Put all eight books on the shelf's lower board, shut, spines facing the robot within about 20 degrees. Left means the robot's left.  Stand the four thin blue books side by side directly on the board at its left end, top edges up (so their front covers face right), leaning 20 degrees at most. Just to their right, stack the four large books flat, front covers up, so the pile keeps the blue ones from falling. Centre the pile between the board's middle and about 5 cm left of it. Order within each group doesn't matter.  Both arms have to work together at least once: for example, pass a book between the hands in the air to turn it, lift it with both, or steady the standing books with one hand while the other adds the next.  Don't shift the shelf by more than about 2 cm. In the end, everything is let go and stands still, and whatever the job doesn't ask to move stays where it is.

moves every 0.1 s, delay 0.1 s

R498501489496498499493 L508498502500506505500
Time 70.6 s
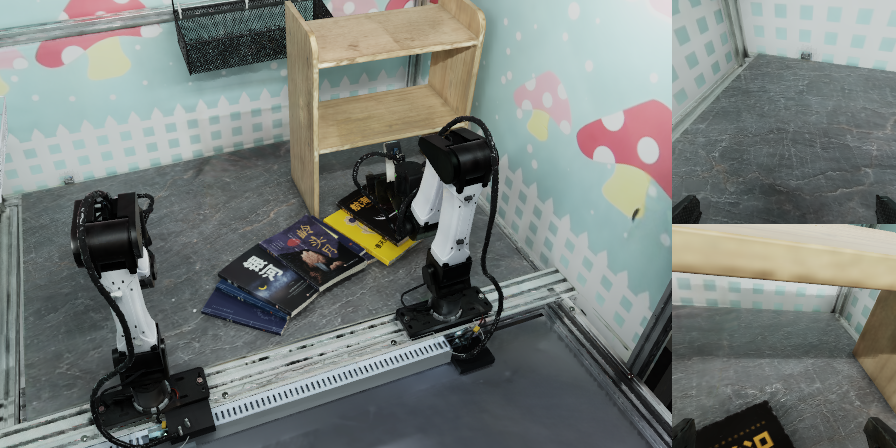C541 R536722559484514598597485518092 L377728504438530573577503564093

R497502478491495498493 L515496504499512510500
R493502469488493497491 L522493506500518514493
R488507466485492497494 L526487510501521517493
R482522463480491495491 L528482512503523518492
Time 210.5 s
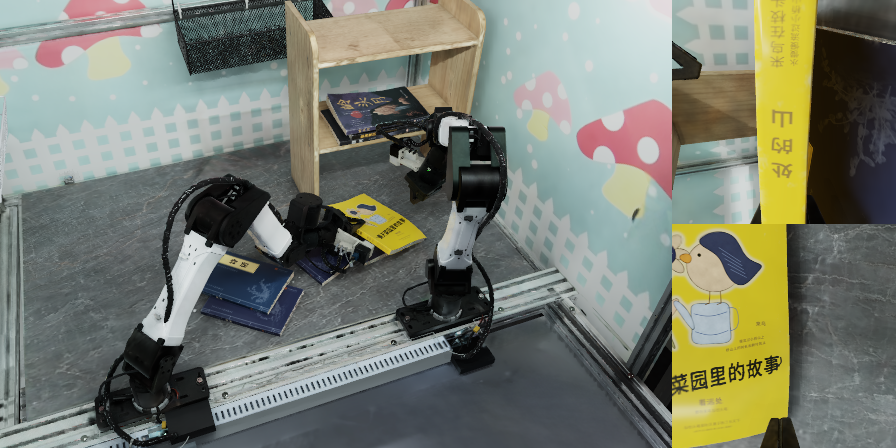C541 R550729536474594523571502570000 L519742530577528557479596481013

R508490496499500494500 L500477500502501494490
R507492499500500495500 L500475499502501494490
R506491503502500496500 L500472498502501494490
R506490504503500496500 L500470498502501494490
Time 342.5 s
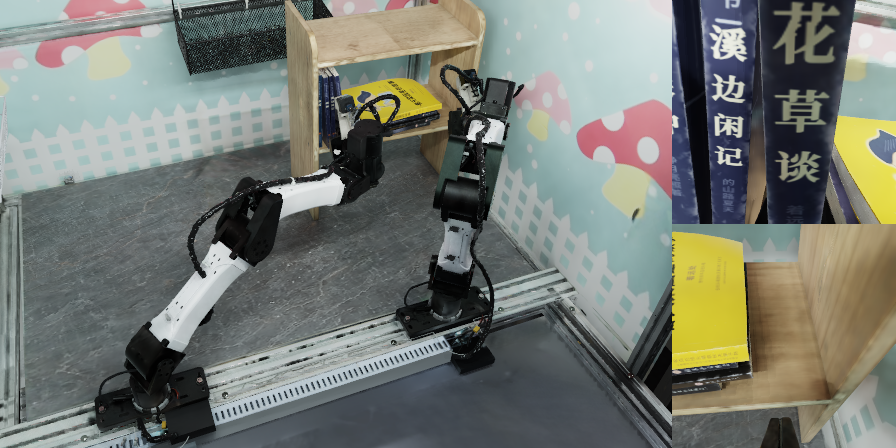C541 R574691567479542588597496525000 L504688557466498594593483533009

L496507503497499501492
L496507503497499501492
L496506502497499501492
L496505502497498501492
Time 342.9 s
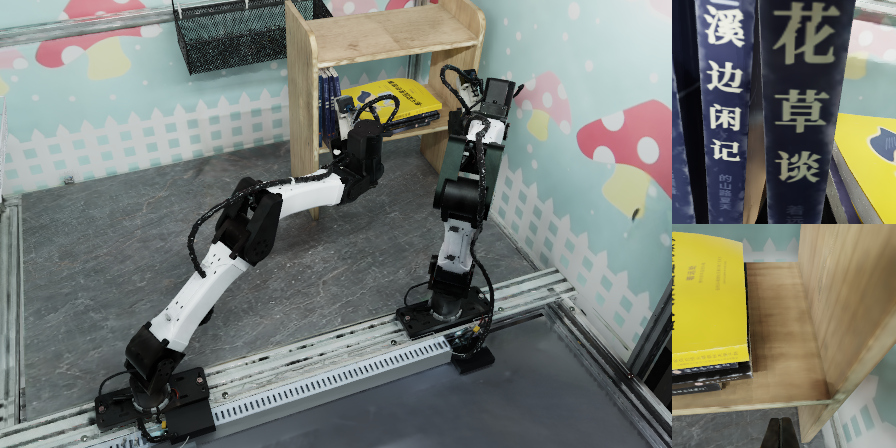C541 R574691567479542588597496525000 L504688558466499594593483533009

L497503501
L497500501
L498498499
L499499499
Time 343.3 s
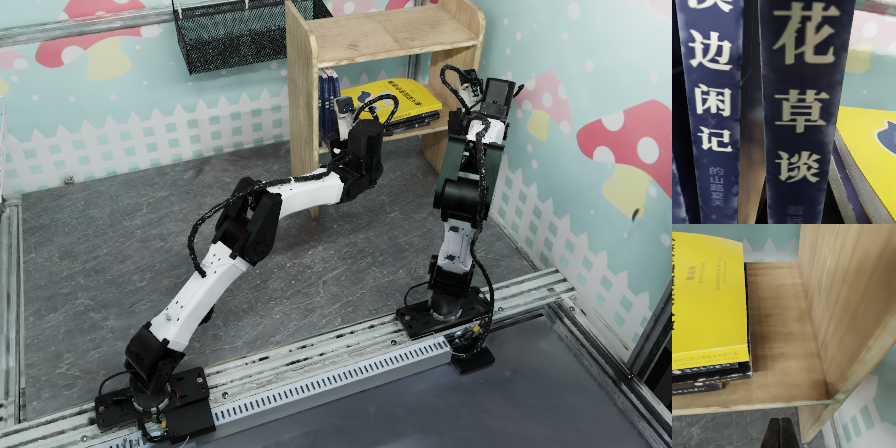C541 R574691567479542588597496525000 L504690558466501594593485534009

L499498499
L499499499
L499499499
L499499499
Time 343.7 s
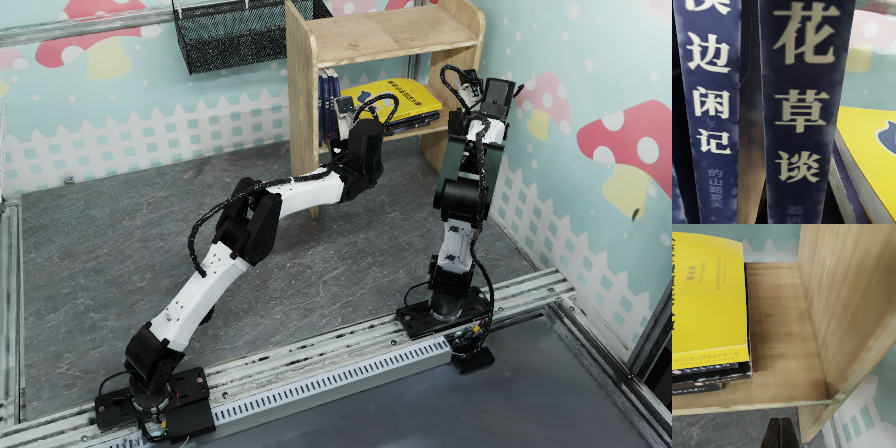C541 R574691567479542588597496525000 L504690558465501594593485534009

L499499499
L499499499
L499499499
L499499499
hold
hold
L499499499
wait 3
R499500504 L500500500501500500514
R498500508 L500501500
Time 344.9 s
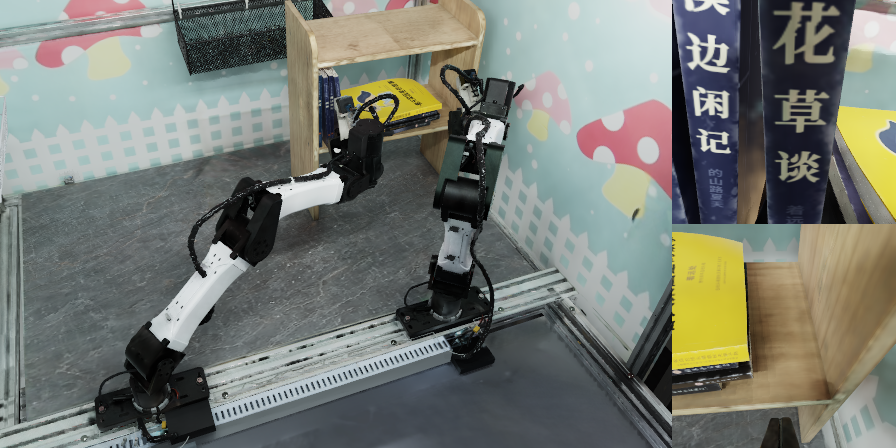C541 R574691567479542588597496525000 L504690558465501594593486535010

R498501513499500500500 L502501500501500500510
R497501516 L504504502
R498502518499501499500 L505505501499502502500
R500503519498503499500 L505505499498503503500
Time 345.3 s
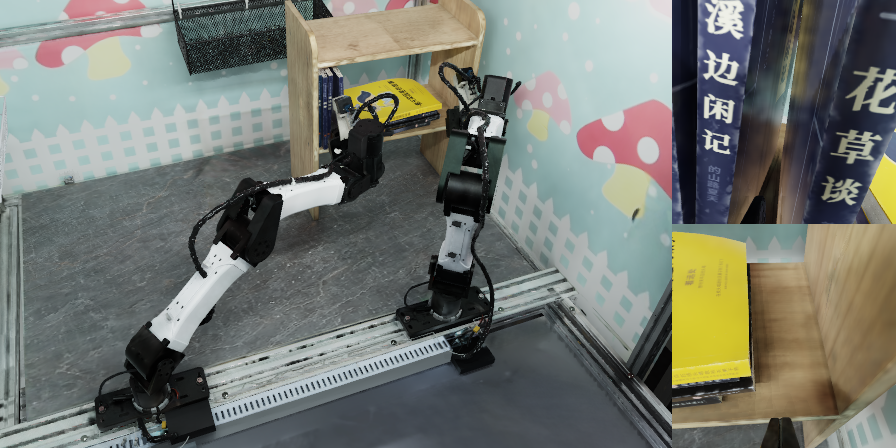C541 R573692571476543587596497527000 L503689558463499593591482536021

R501504520498503498500 L508505492498503503500
R501504521498504498500 L511505484497503503500
R501506520499504499500 L514504474497503504500
R502507519499504499500 L517497467498505503500
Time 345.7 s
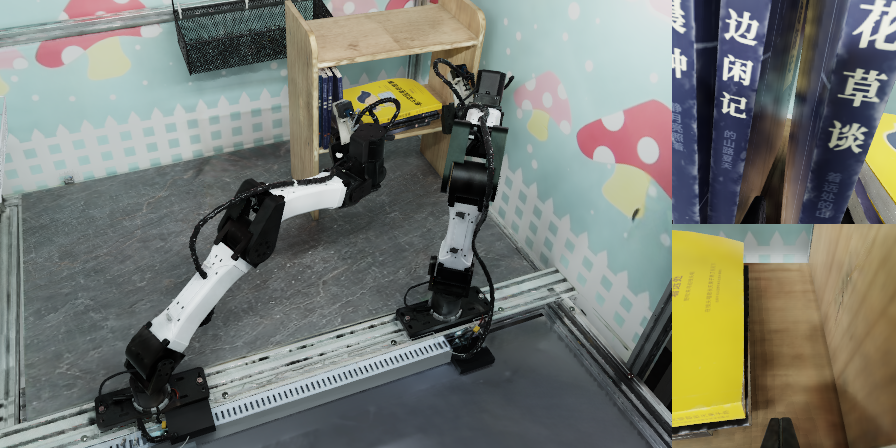C541 R571694576476546585596497528000 L503692556460499592590483539021

R503506517500504499500 L519484461500506501500
R503503516500503499500 L522475461501507500500
R503500514501503499500 L520473466501507500500
R503499512502503499500 L517478472500507501509
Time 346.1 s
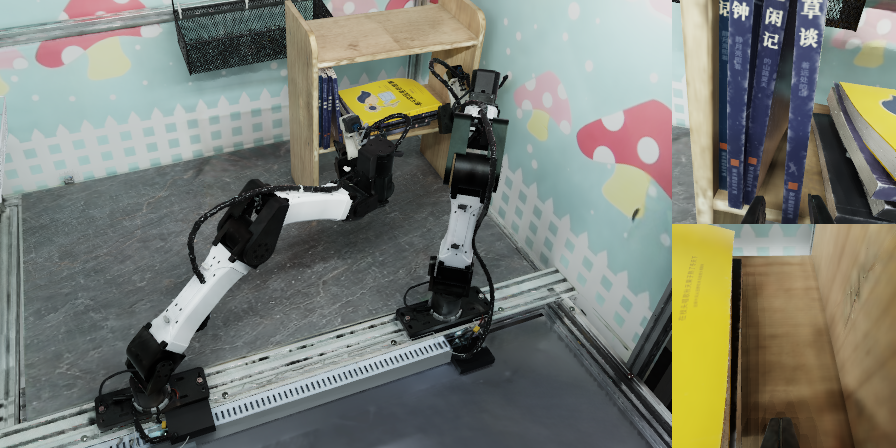C541 R570697581476549584596497529000 L507693545459500591590484541021

R503500509502503499500 L514484478499507502509
R503500508 L513488482498508503505
R503500507 L512489485498508504500
R503500507 L512488487499508503500
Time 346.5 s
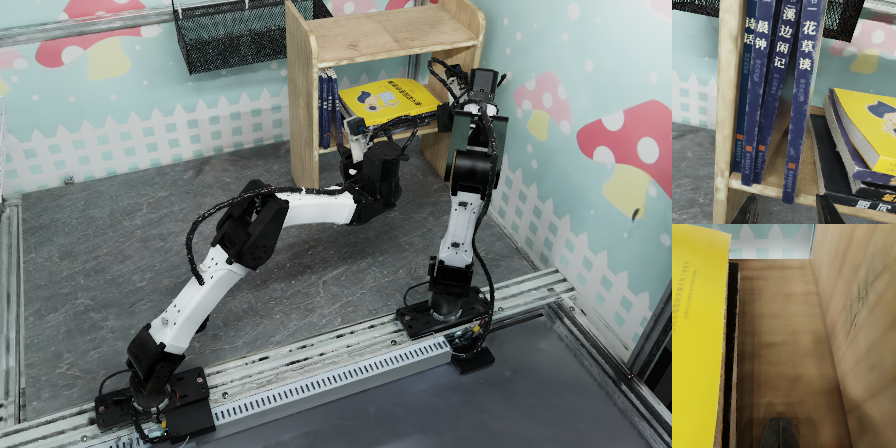C541 R570698582476548584596497529000 L508690539458500591589482542029

R503499506 L513488489499508503500
R503499506 L514488489499509503510
R503500507 L514488489498509504510
R502501507 L514488488498509504506
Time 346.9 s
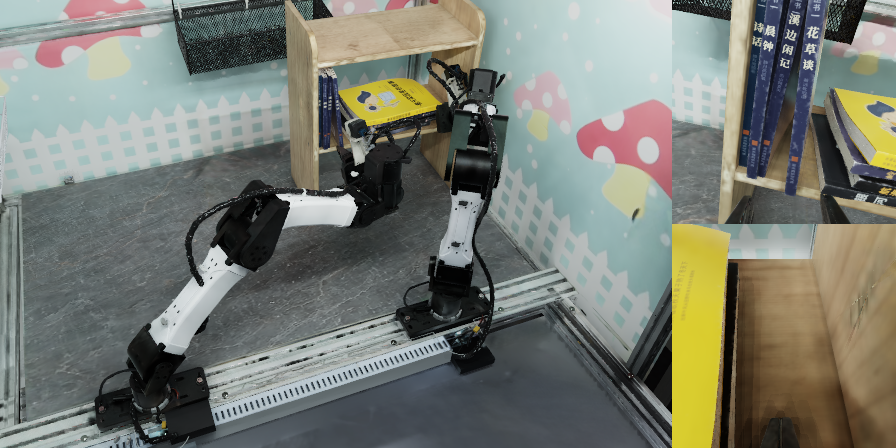C541 R570698583476548584596497529000 L509690536457499590589481542036

R502501506 L513487489498509504500
R503501505 L512489491498509504500
R503501504 L511490494498509504500
R503501504 L511491496498509505500
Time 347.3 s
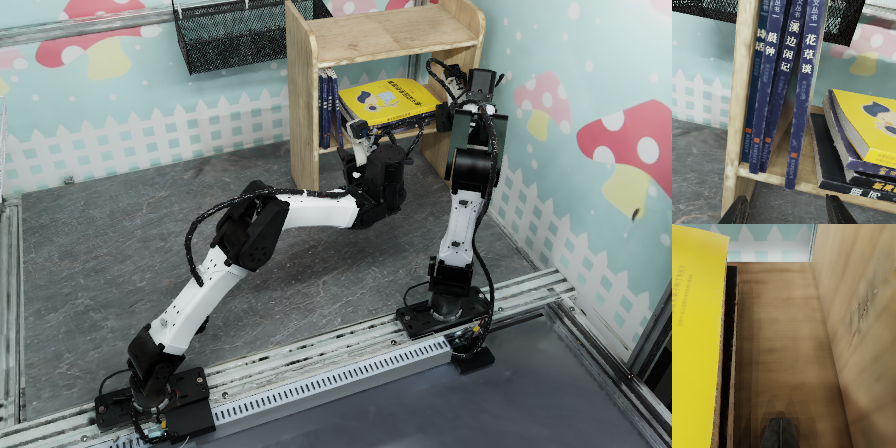C541 R569698584477548585596496528000 L510689534457499590589481542040

R503501504 L511492496498509505500
R502501503 L511491496498509505500
R502501502 L511492497499509504500
R502501501 L511494499499508503500
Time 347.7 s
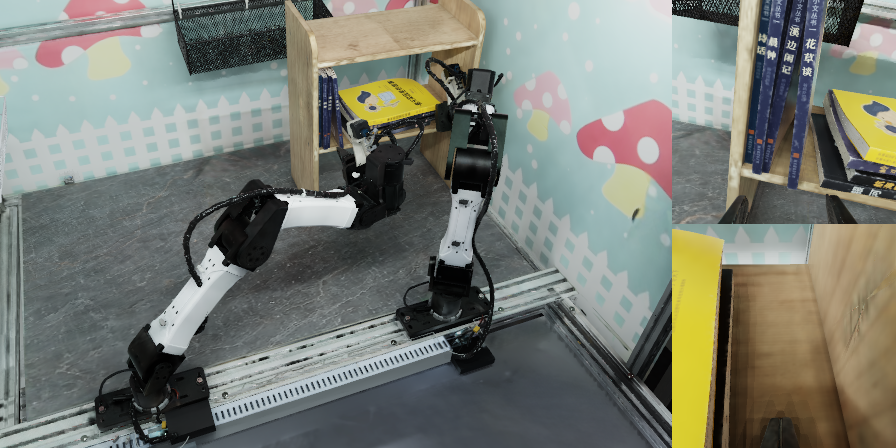C541 R570698585478547585596496527000 L510688533458499591589483541040

L508499502499506502500
L506503503499504502500
L503504502
L501503502
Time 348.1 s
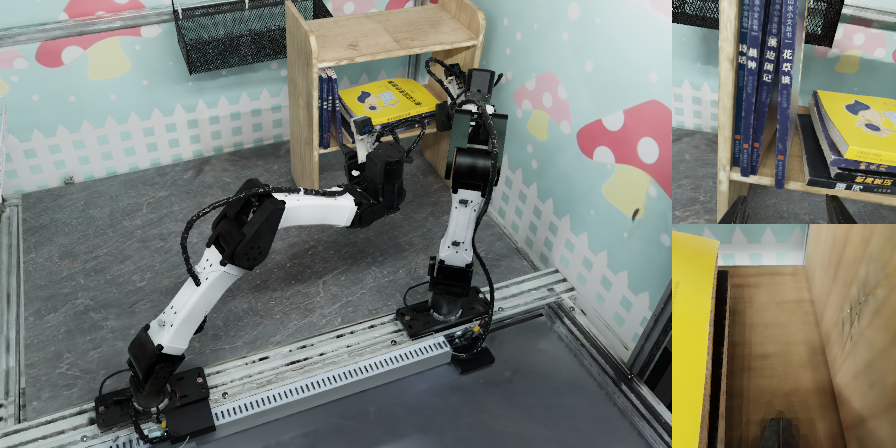C541 R570698585479547586596496526000 L512686533463499593592485536040

L500503501
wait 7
R496502498499499501500
R492503497499499502500
R487504495499498503500
R482504494498497504500
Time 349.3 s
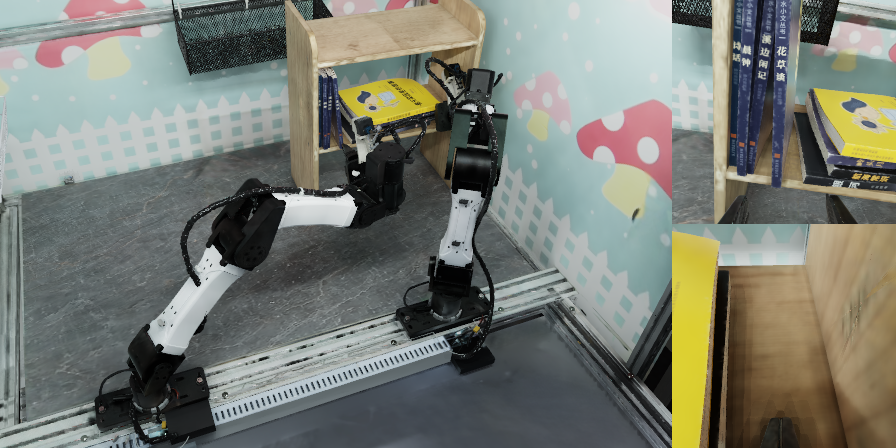C541 R569698585479547586596496526000 L513686533464499593592485535040

R478504492498495505500
R476505491498493505500
R472504490497489505500
R466505490497485506500
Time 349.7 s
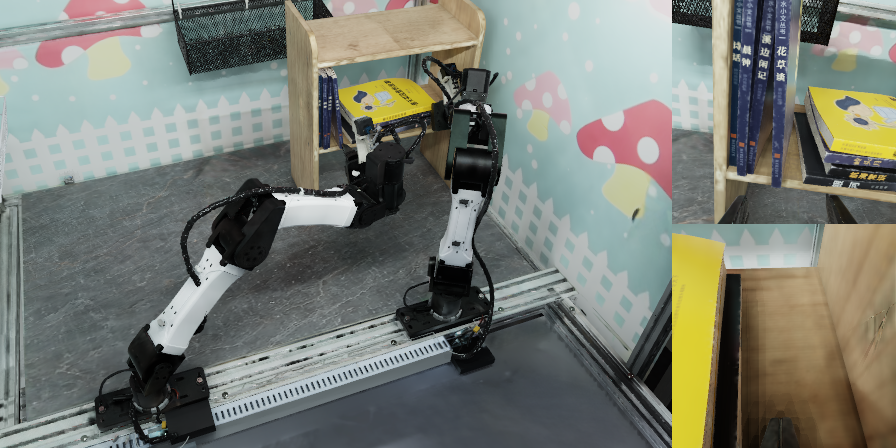C541 R567698585477547585596498527000 L513686533464499593592485535040

R463504490497482505500
R462504490497481505500
R466504491497483504500
R469504491497484503500
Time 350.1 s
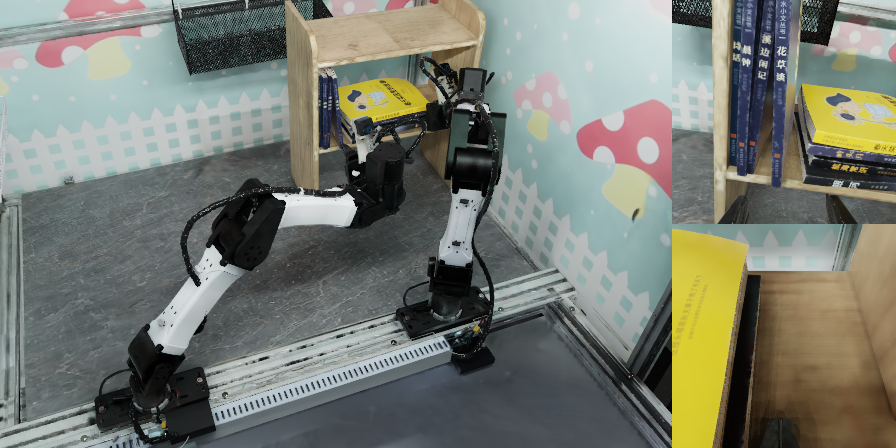C541 R561698585468547583594501535000 L513686533464499593592485535040

R471504491497485503500
R471504491497485503500
R471504491497486503500
R470504490497486504500
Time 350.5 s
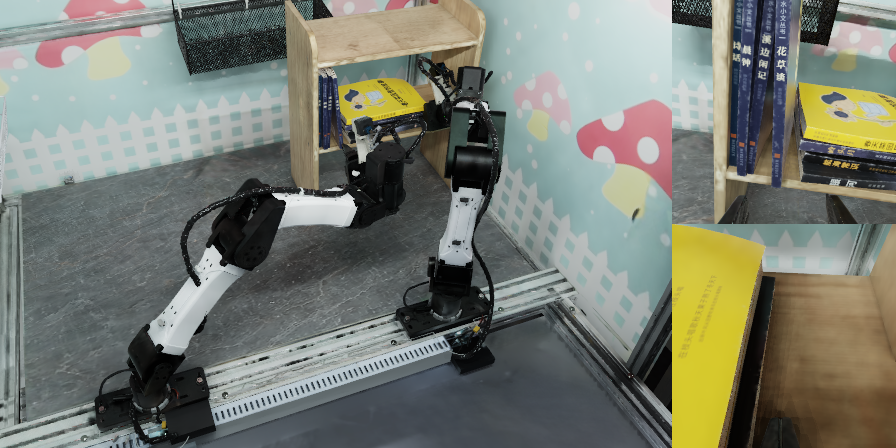C541 R559698585464547581591500540000 L513686533464499593592485535040

R469504489497487504500
R471505489497488504500
R473504489497489504500
R477505490497490504500
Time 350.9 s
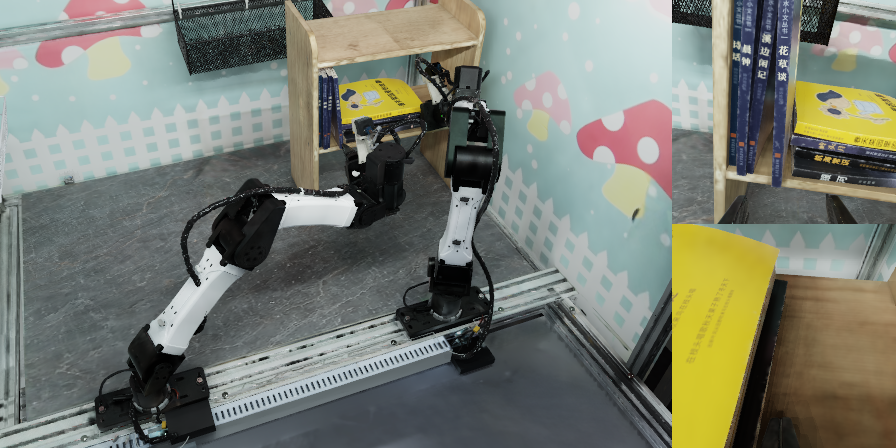C541 R556698585461547579590500544000 L513686533464499593592485535040

R479505490497490504500
R479504490497490504500
R479504490497490504500
R481504491497492504500
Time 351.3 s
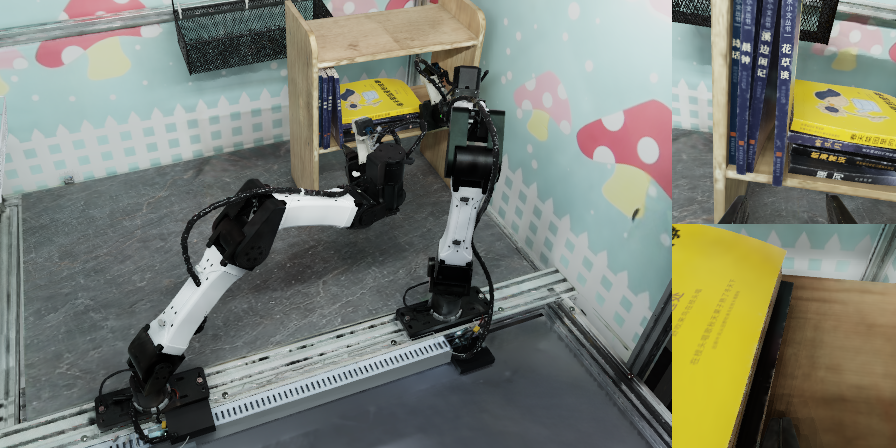C541 R555698584459547578589500546000 L513687533464499593592485535040

R486504492497494503500
R488504493497495503500
R490504494498496502500
R493504495498497502500
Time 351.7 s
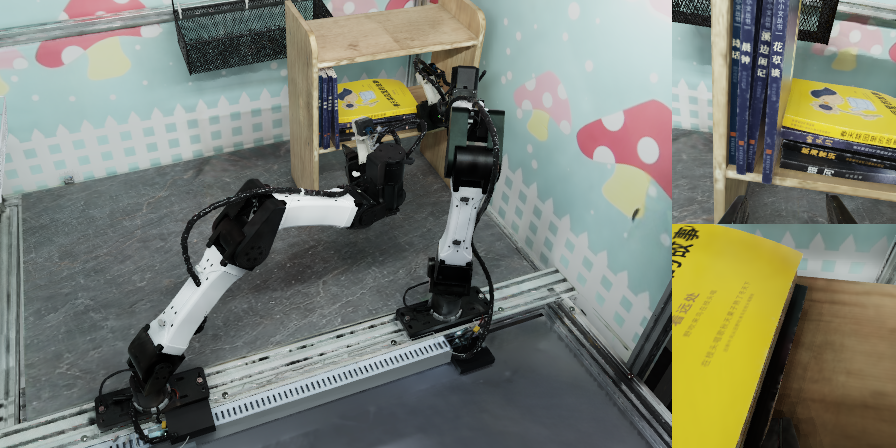C541 R553698584456547577587502549000 L513687533464499593592485535040

R494504495498497502500
R494504495498497502500
R494504495498497501500
R496504496
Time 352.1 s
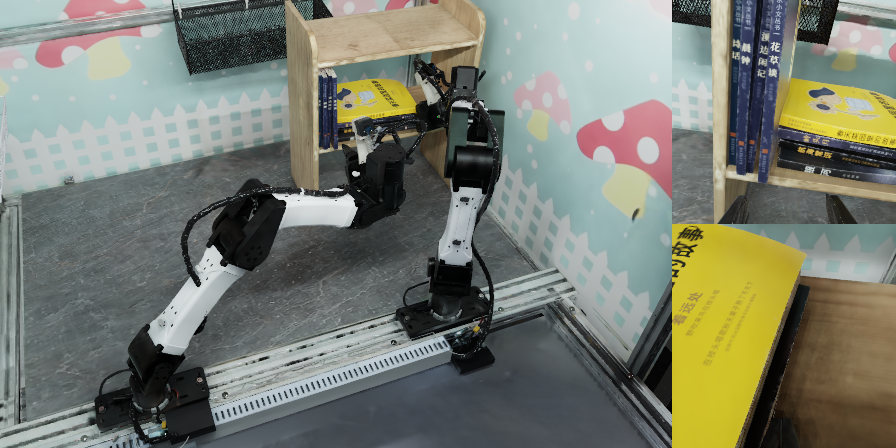C541 R552698583454547576586503551000 L513687533464499593592485535040

R498504497
R498504497
R499504497
R507503499499502500500
R514501501499505499500
R521499499500507498500
R527497498500510497500
